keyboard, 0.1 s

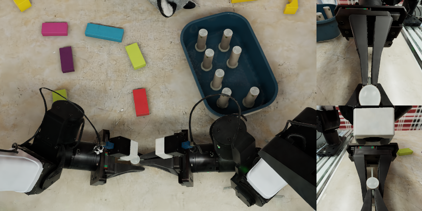R -26 793 188, -98 21 1, 1 0 100, 3. L -46 817 188, 91 42 -3, -3 0 -100, 20. Camera 853, 0 93 36, 100 0 0

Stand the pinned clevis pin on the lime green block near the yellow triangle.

R> a1 z30 L> x20
